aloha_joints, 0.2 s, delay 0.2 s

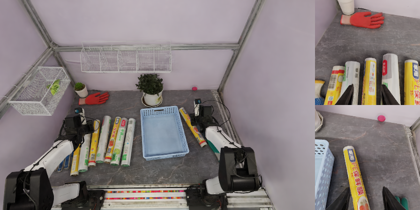R joints 1 84 48 -4 2 -8, 412 -305 133, 76 -3 -65, 7 -99 12, 51. L joints 4 72 37 -4 -5 -6, 359 344 134, 77 14 -63, 21 -98 3, 44. Camera -114 -61 879, 63 -1 -77, -1 -100 0
[0.074, 1.248, 0.644, -0.065, -0.087, -0.113, 0.47, 0.015, 1.467, 0.832, -0.062, 0.038, -0.131, 0.54]

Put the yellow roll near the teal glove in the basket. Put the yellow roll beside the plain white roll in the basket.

[0.069, 1.336, 0.990, -0.743, -0.038, -0.100, 0.47, -0.010, 1.672, 1.300, -0.752, -0.066, -0.289, 0.54]
